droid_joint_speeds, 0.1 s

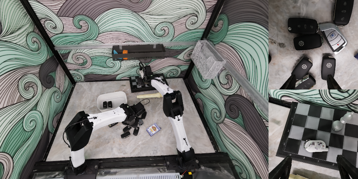R joints 17 141 126 -33 -1 0, 611 -110 119, 64 22 -73, 31 -95 0, 73. L joints -55 111 81 -52 -8 -36, 241 -4 76, 21 -4 -98, -33 -94 -3, 50. Camera -108 -21 856, 65 -1 -76, -4 -100 -2

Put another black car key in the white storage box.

[0.00, 0.00, -0.01, 0.01, 0.00, 0.00, 0.21, -0.16, 0.05, 0.03, 0.00, 0.00, -0.08, 0.45]
